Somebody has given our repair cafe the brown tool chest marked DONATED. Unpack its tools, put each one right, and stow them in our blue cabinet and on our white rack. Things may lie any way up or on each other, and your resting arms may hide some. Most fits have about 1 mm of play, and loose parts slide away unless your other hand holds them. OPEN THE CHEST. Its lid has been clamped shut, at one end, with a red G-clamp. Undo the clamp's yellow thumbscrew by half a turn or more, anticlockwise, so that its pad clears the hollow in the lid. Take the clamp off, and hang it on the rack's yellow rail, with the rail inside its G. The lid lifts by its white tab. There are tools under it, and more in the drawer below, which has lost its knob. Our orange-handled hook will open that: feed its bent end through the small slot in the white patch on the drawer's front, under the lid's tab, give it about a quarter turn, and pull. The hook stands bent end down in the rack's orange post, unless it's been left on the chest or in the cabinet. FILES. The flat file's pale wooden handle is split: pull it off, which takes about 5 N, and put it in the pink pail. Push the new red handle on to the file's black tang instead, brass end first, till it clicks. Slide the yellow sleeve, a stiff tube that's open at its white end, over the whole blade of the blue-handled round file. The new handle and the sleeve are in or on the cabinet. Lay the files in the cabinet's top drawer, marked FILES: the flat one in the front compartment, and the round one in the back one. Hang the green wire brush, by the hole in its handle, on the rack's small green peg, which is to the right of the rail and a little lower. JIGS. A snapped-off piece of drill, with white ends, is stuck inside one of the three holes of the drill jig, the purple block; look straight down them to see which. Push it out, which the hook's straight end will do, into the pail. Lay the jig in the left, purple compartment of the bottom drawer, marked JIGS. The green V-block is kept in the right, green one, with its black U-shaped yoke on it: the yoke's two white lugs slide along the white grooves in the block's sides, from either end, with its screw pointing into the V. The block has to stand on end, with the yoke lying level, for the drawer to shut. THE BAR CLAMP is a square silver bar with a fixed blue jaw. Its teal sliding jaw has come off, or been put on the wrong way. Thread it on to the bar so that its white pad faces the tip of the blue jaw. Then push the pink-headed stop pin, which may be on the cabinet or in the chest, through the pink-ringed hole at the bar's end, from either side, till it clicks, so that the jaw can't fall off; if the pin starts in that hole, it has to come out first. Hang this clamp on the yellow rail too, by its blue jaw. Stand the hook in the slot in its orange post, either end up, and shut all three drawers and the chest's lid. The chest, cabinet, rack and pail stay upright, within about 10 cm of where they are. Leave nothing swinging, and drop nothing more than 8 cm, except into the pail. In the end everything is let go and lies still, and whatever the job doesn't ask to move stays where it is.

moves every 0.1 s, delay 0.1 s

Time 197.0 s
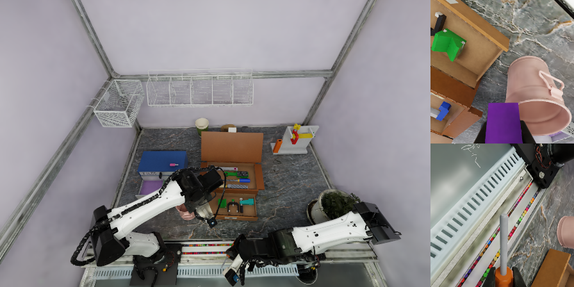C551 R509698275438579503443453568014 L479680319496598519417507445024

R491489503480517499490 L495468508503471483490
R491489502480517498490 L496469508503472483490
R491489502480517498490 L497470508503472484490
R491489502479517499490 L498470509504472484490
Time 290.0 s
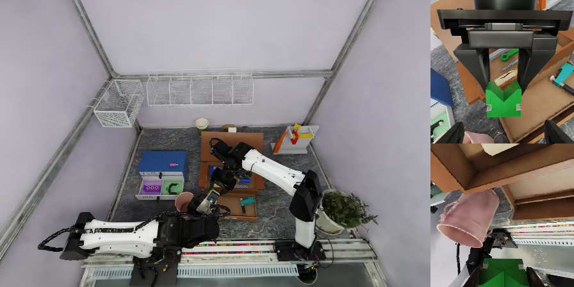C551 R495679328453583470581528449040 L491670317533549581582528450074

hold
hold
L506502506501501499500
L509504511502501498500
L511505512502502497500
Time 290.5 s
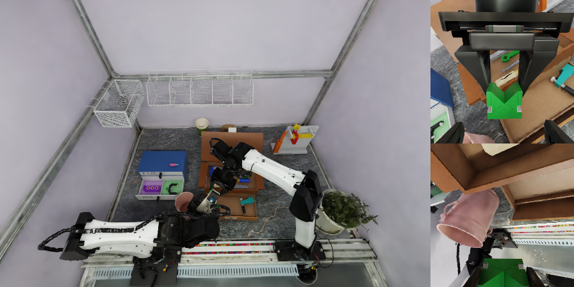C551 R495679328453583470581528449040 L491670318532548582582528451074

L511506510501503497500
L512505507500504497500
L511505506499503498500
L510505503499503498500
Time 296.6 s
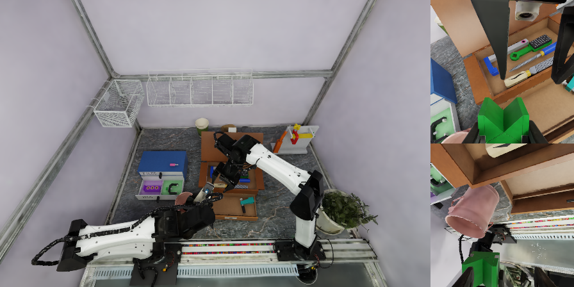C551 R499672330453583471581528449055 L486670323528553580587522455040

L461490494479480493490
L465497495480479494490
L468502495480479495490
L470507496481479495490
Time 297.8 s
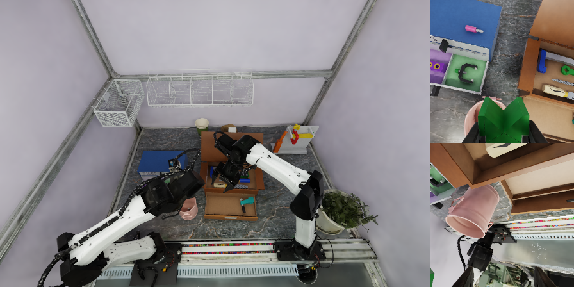C551 R499672330453583471581528449055 L465660330496577563597489520040

L481513497486476494490
L482514497486475494490
L481515497486475494490
L483516497487475494490
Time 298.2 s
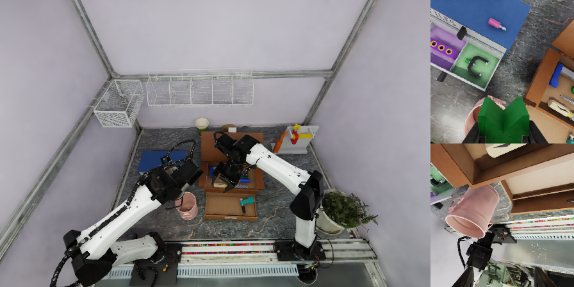C551 R499672330453583471581528449055 L461661333488582556590485542040

L483517497487475494490
L484518497487475494490
L485519498487475494490
L486521498487475494490
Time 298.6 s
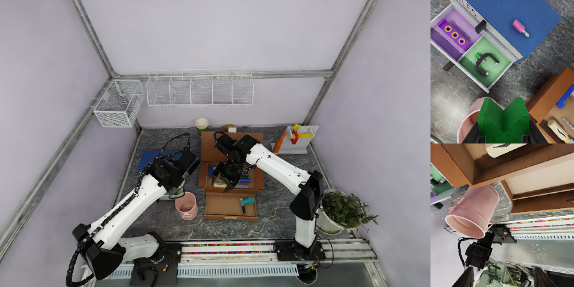C551 R499672330453583471581528449055 L456665337479587544572483567040

L487522499488475494490
L488524500488474494490
L489525501489474493490
L490528503489474493490
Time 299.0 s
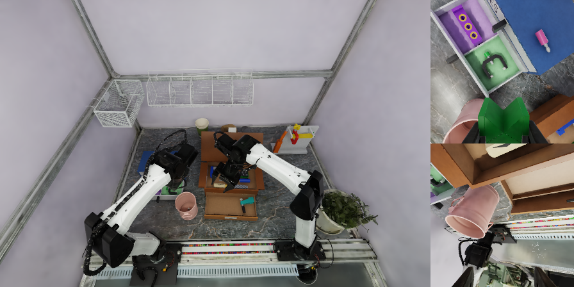C551 R499672330453583471581528449055 L452671342475591532552485584040

L490530504490474493490
L491535506489475494490
L492537505490477495490
L495529500491483496490
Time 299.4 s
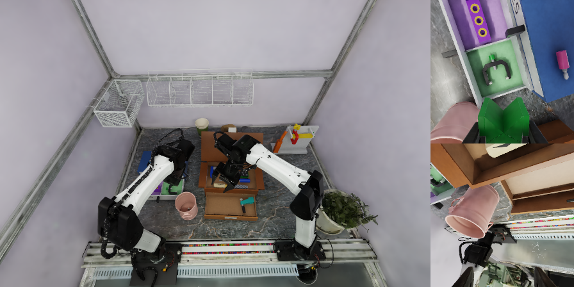C551 R499672330453583471581528449055 L448680347472594520529488595040

L497526497492487496490
L497524493491489497490
L496526492490490497490
L496522488490492498490
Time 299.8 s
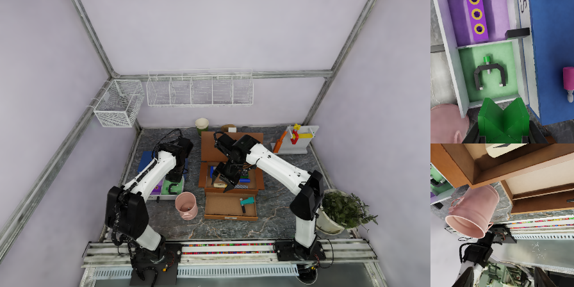C551 R499672330453583471581528449055 L447686352473595515516489598040

L497520486490493498490
L497519484490494499490
L497520483489494499490
L496520482489495499490
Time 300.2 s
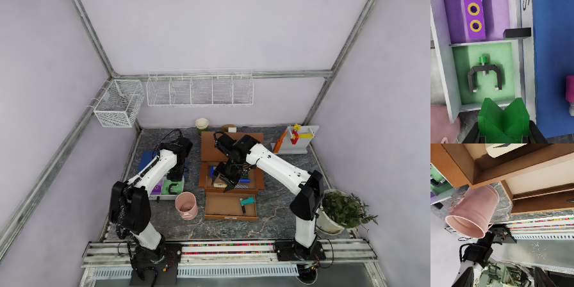C551 R499672330453583471581528449055 L447689355474595514511489599040

L496519482489495499490
L496519481488495499490
L496520481488495500490
L496517480488496500490
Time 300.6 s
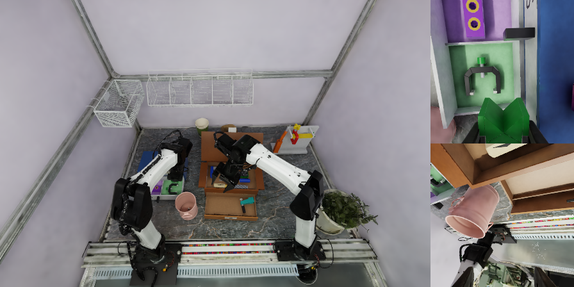C551 R499672330453583471581528449055 L446692356474596512508490599040

L497513479489496499490
L497510478490497499490
L497510478490497499490
L497510478489498500490
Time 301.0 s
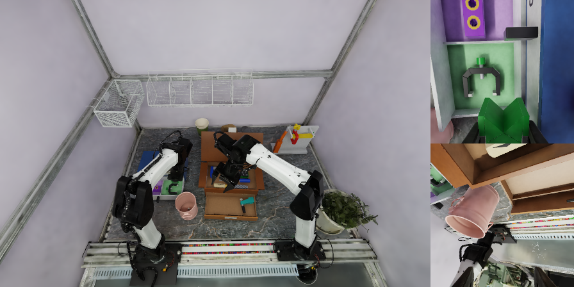C551 R499672330453583471581528449055 L446694356474596511506490599040

L497510477489498500490
L497508479490498500490
L497505482492499500490
L498502489494499500490
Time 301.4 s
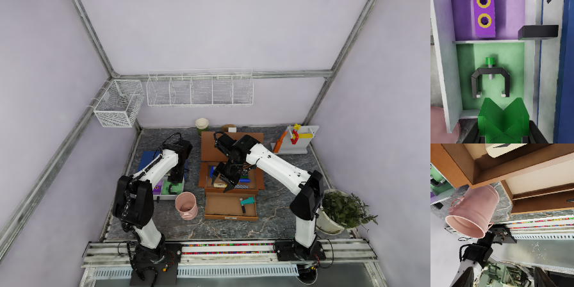C551 R499672330453583471581528449055 L446696353474597505505496600040

L499501494497500501490
L499500498
hold
hold
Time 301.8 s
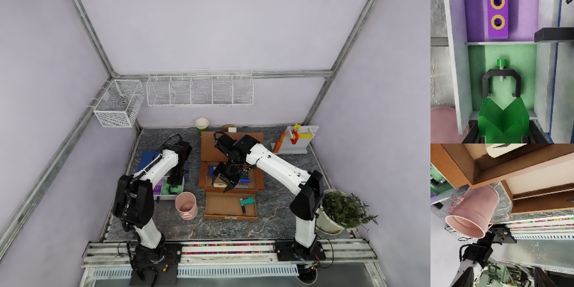C551 R499672330453583471581528449055 L445696350474597501504500600040

hold
L500503503502501499490
L501506504503502497490
L500511504503502497490
L500512504504502497490
L501511506504502498490
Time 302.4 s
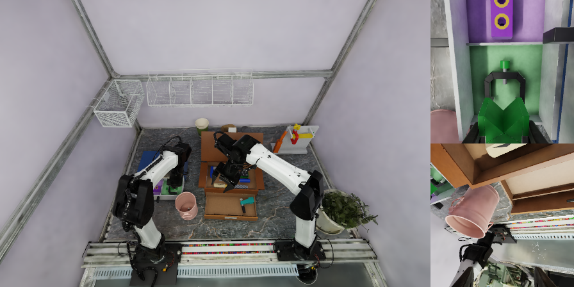C551 R499672330453583471581528449055 L445699349474597500504501600040

L502509507504502498490
L502507508505501498490
L502505507504501498490
L502506505503501498490
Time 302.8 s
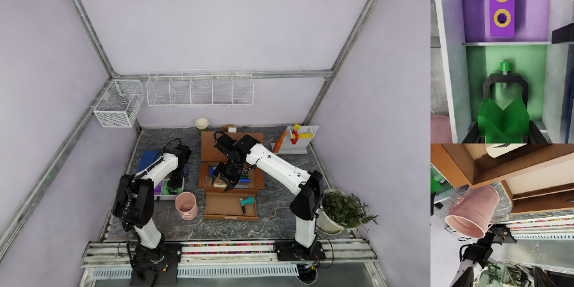C551 R499672330453583471581528449055 L445703349475597501504500600040

L501506504
L501508503501501499490
L501506503
L501504505
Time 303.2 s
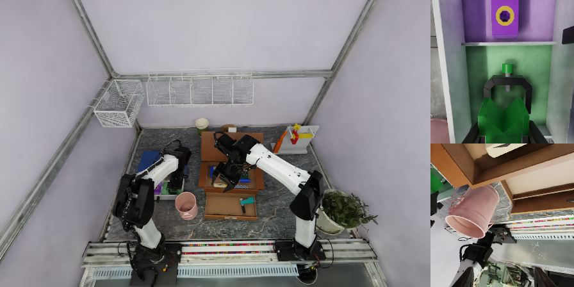C551 R499672330453583471581528449055 L444704349475597501504500600040

L501503505
L501502505
L501502504
L501502504
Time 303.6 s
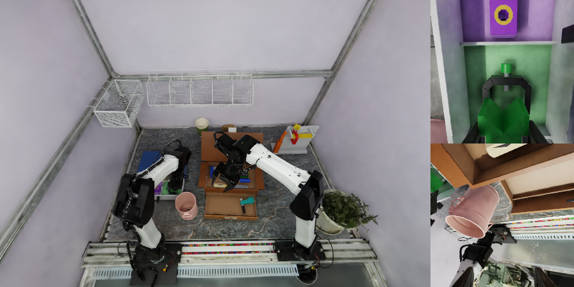C551 R499672330453583471581528449055 L445705349475597501504500600040

L501502503
L501502502
hold
hold
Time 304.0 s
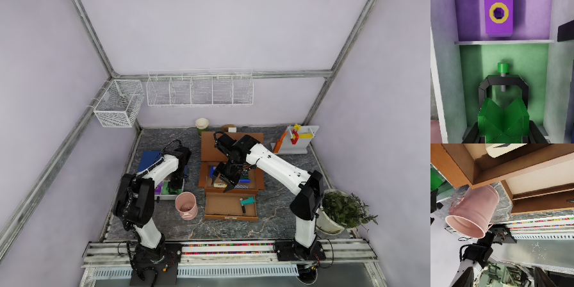C551 R499672330453583471581528449055 L445705350476597502504499600040

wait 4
L499500499
hold
hold
hold
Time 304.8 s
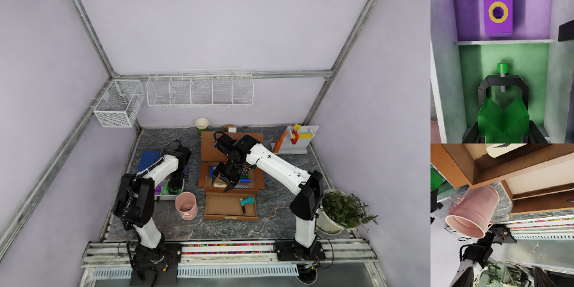C551 R499672330453583471581528449055 L445705350476597502505499600040

hold
L500501501
L500502502501500500490
L500503502
L500504501
L500504501
L500504501
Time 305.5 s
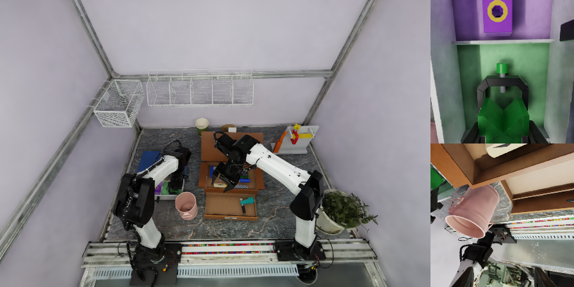C551 R499672330453583471581528449055 L445706350476597502505499600040

L500504501
L499504500
L499503500
L500502500
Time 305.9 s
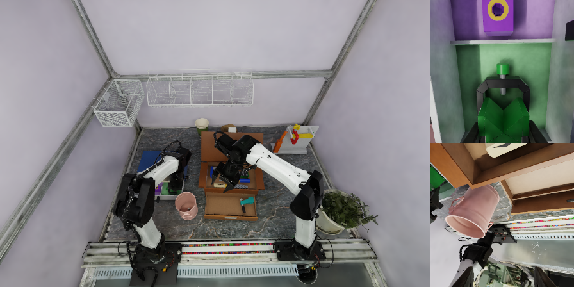C551 R499672330453583471581528449055 L445707350476597502505499600040

hold
hold
L500504500
L500507500
L500507500
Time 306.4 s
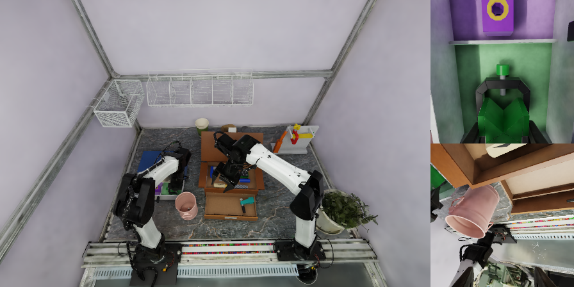C551 R499672330453583471581528449055 L445708350476597503504498600040

L500504501
hold
hold
hold
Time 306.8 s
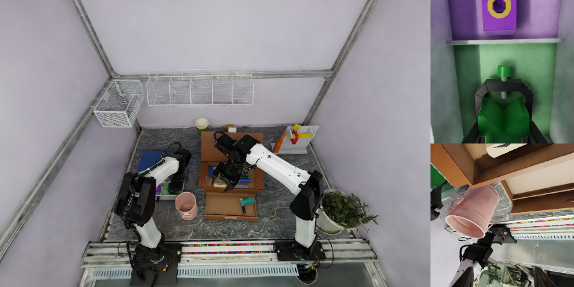C551 R499672330453583471581528449055 L445709349476597502504499600040

L500500501500500500514
L500500501500500500514
L500500501500500500513
hold
hold
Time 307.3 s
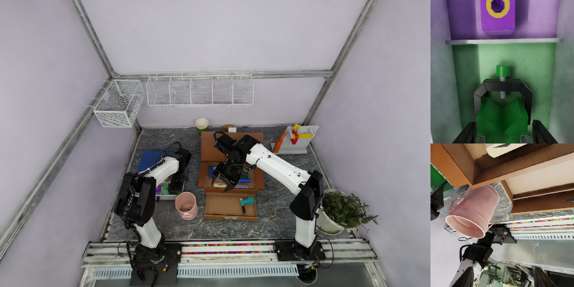C551 R499672330453583471581528449055 L445709350476597502505499600052

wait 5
R504496497506499500500 L502485495498501500500
R508491494512498501500 L505471491496502501500
R510491495512498500500 L505470490495502501500
R513483486516497501500 L510470494497508498500
R515481480519496502500 L515472497498515496500
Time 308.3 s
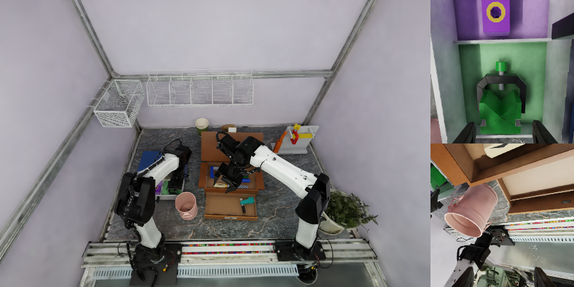C551 R501669329452585476582532452055 L445704350475597500506501600052

R518483476519495501500 L521472500498521494479
R517481479519496502500 L524472502498525493479
R513485487517497502500 L524475500497527493489
R511492491515498501500 L523478498497528493500
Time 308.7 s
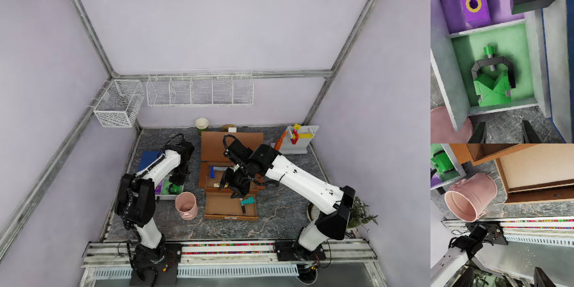C551 R506662320450586487583542463055 L450698352480598503524502597032

R509496493512499500500 L522481497497529493500
R507496494510499500500 L522483497497530493500
R504498498507499501500 L523483498497530492500
R502500501505500500500 L524483500498531492500
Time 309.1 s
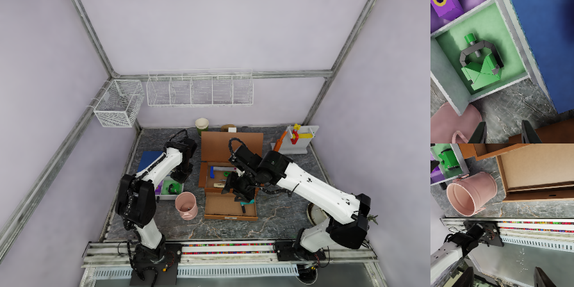C551 R509659316450586494583546469055 L456694353486599504549504587032

R501503502504501500500 L525485500499531492500
R500503503503500500500 L525487500499531493500
R500503502503500500500 L525489500499530493500
R500502502503500500500 L525490502500530493500
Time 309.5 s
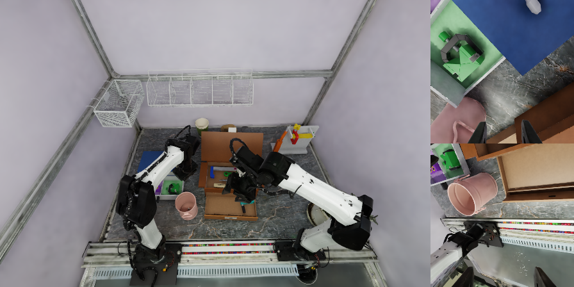C551 R509659316449586495583547470055 L462690354494600506572500569032

L524492502500529493500
L524494502500529493500
L525494502500529493500
L526494503501529493500
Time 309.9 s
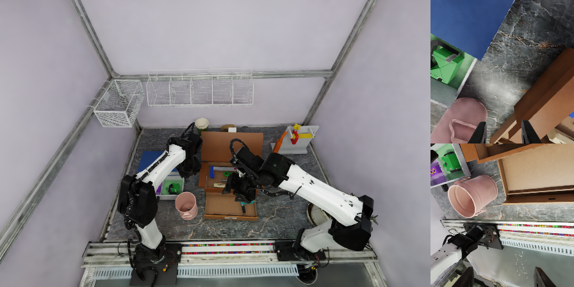C551 R509660316449586497583548471055 L467688355501600506588496547032

L526494503502530493500
L526495503502530493500
L526495504503529493500
L527495505504529492500
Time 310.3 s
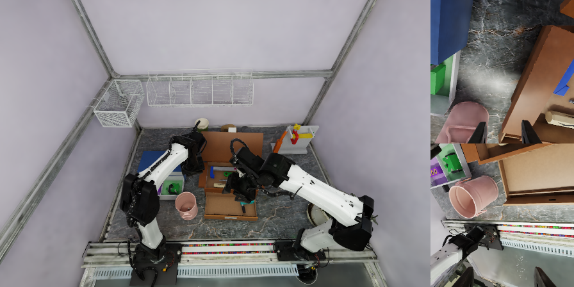C551 R509659316449586497583548471055 L473687356507600505597492522032

L528495506505529492500
L528494507506529492500
L529494508506529491500
L529495508507529491500
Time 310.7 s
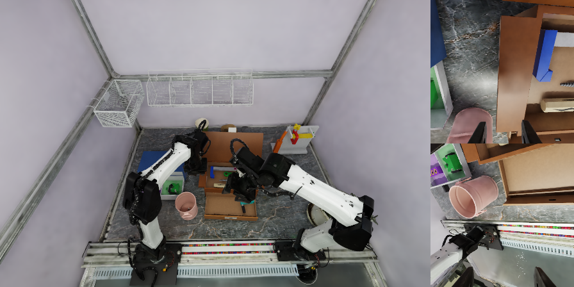C551 R509659316449586497583548471055 L478687356512599504599488495032

L530495508507529491500
L530495507508529491500
L531495508508529490500
L530495508508529490500
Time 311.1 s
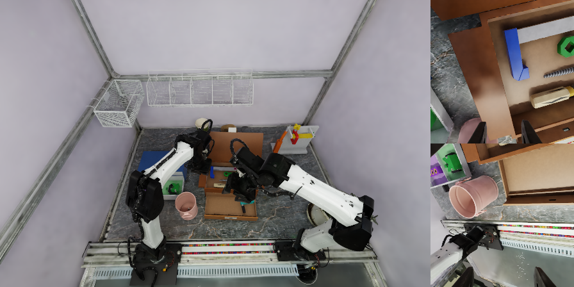C551 R509659316449586497583548471055 L483687357518598503594483469032

L531495509509529490500
L532495508510529490500
L532495508510529490500
L532495508510529489500
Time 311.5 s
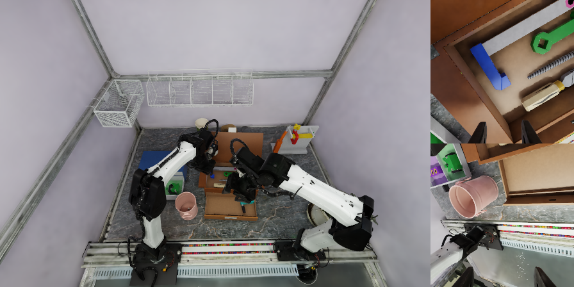C551 R509659316449586497583548471055 L489687359524597502581481445032

L532495509511529489500
L532496508511529489500
L533496508511529489500
L534495508511529488500
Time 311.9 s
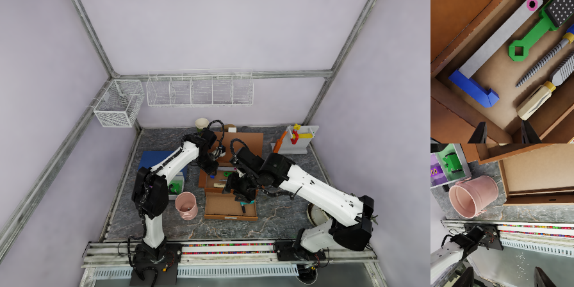C551 R509659316449586497583548471055 L494688360530595501563481425032

L534496508512529488500
L534496507512528488500
L535496507513528488500
L535496508513528488500
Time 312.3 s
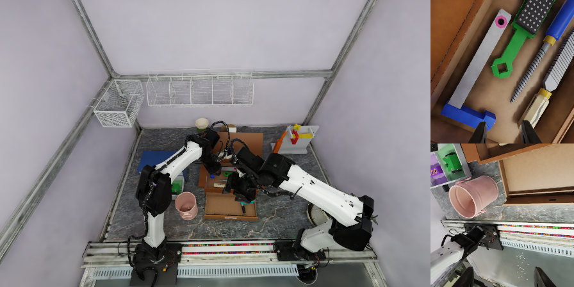C551 R509659316449586497583548471055 L500690361536593500541484410032

L535496508513528487500
L535497508513527487500
L535499507512526488500
L535499506512524488500
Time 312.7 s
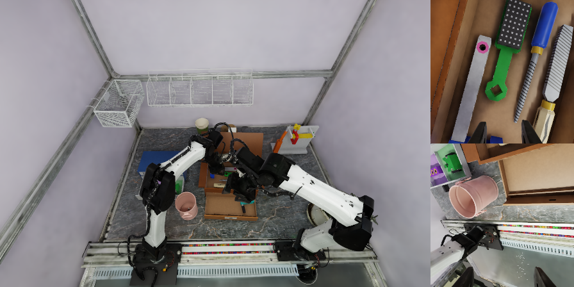C551 R509659316449586497583548471055 L505692363541591499517491402032

L529497505509518489500
L526497504507514490500
L524498504506510491500
L524499503505509492500
